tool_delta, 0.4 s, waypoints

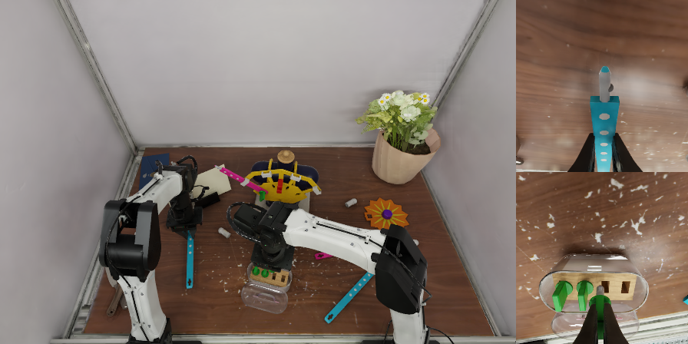R 28 790 329, 1 100 3, 97 -1 -24, 6. L -226 832 448, 2 98 -18, 99 0 11, 18. Camera 885, -1 76 65, 100 2 0

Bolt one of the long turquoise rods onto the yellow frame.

R580484459524561477494 L516564354485564502482
